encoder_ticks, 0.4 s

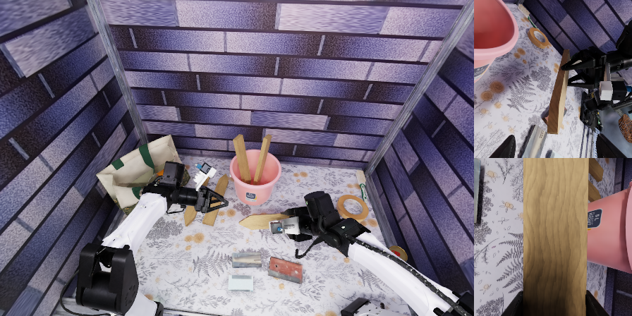R joints 28 67 51 -30 -11 -71, 280 -122 174, 52 48 -71, 79 5 61, 48. L joints -10 89 70 -37 68 10, 315 95 245, 7 -95 -32, -71 -27 65, 69. Camera -115 51 885, 70 -1 -71, -1 -100 1
2366,2810,2623,1704,1926,1238,48,1937,3055,2847,1627,2820,2158,69

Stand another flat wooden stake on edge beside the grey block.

2443,2849,2686,1742,1950,1217,29,1941,3088,2883,1453,2863,2288,65
